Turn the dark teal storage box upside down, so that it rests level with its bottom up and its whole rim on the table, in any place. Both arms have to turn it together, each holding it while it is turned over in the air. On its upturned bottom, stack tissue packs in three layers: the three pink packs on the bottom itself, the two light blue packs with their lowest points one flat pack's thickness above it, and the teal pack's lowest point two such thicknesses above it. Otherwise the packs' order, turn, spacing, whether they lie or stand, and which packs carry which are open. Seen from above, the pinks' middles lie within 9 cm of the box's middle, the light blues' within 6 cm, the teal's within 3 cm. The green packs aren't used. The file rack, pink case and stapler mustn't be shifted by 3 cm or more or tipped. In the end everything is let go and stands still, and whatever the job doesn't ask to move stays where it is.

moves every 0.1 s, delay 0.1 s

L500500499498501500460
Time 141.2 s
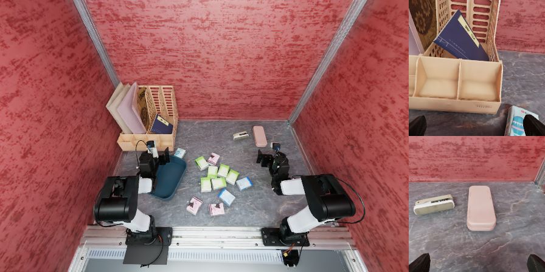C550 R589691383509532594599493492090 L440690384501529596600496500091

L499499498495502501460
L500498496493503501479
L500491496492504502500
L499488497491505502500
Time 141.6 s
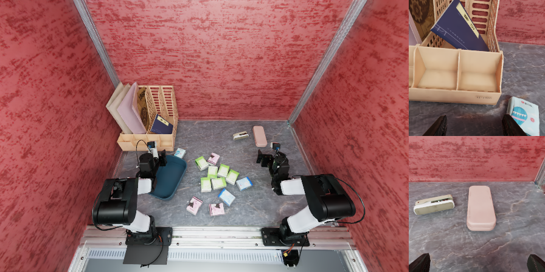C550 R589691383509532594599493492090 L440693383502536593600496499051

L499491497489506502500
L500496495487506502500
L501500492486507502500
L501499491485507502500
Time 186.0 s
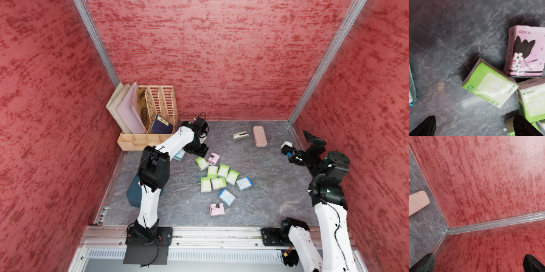C550 R597636359500511599526404511082 L494698378506599510589499455072

L537505504500500503500
L532506500499500504500
L525506500499499504500
L517505499500499504500
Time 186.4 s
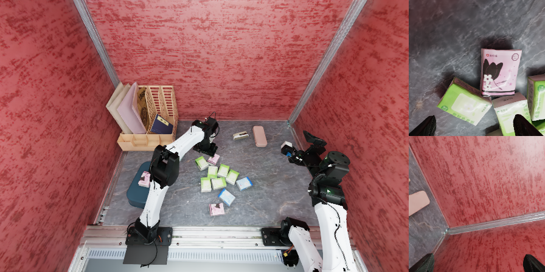C550 R597636359500511599526404511082 L507700380507599510588498453072

L512504498500499504500
L510503499500499504500
L511503500500499504500
L510504499500499504500
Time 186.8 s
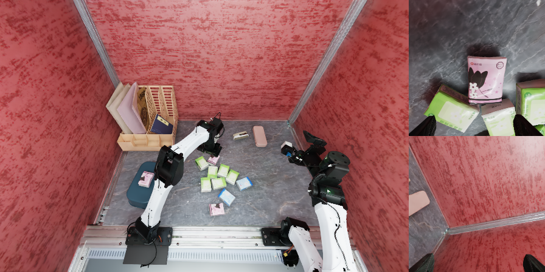C550 R597636359500511599526404511082 L512700380507599510588498452072

L508505498500499504500
L507504497500499504500
L508504498500499504500
L507503499500499504500
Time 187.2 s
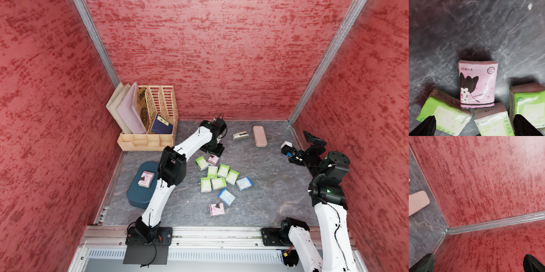C550 R597636359500511599526404511082 L515701380507599510588498452072

L504503499500499504500
L501503498500499504500
L499503498500499504500
L499503498500499504500
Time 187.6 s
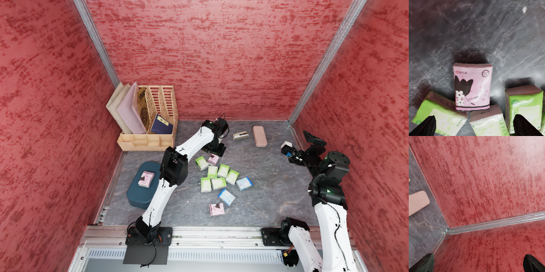C550 R597636359500511599526404511082 L516701380507599509588498452072

L499503499500499504500
L499503499501499504500
L500503499501499503500
L499502498
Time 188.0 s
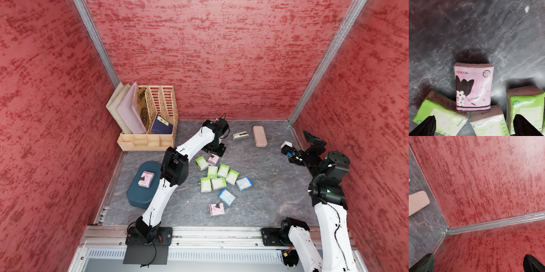C550 R597636359500511599526404511082 L516701380505599510588500452072

L499502499
L498502500
L498502499
L499502499
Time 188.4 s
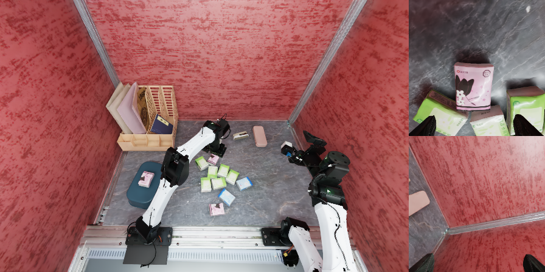C550 R597636359500511599526404511082 L517701380504599511588502453072

L499502499
hold
hold
hold
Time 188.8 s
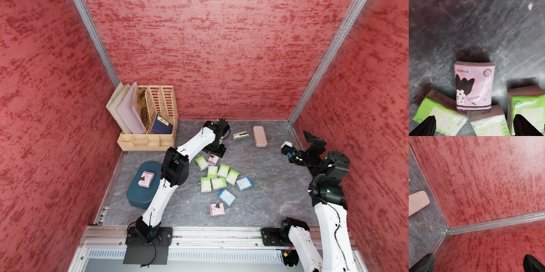C550 R597636359500511599526404511082 L516702380503599510588502453072

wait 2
L501498501
L499513500500502499500
L497528500500504499500
L497525500500504499500
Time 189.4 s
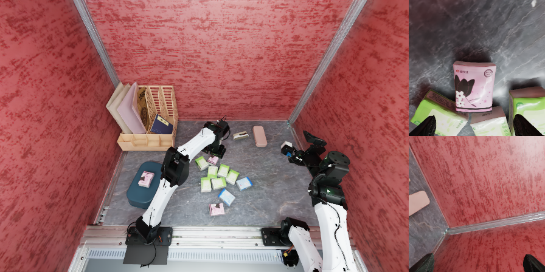C550 R597636359500511599526404511082 L515709378500600507588503452072

L504519507503504497500
L511517515506503494500
L509514512505502495500
L506513508503502497500
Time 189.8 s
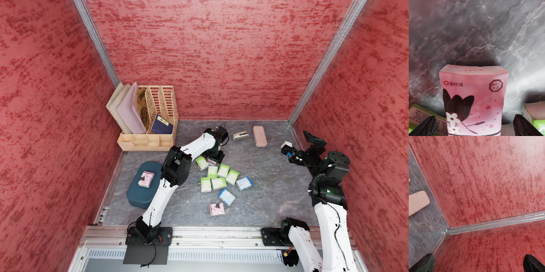C550 R597636359500511599526404511082 L515716378501600507587503450072

L505510508502502497500
L504508507502502498500
L502508504
L501506502
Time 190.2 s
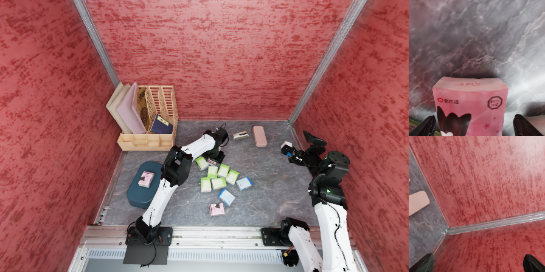C550 R597636359500511599526404511082 L516718379503599510586502450072

L501505502
L500504501499501499495
L500503501499501499495
L500502501499500499491
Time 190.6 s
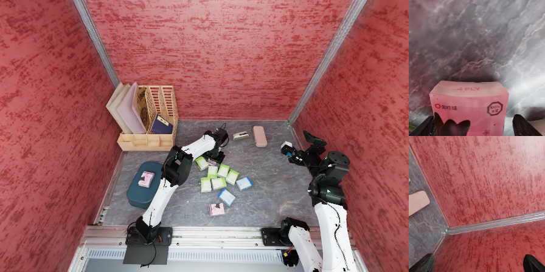C550 R597636359500511599526404511082 L516719380503599510586502449070

L500501501500500500491
L500500500500500500491
L501499500500500500491
L501485500500500499491
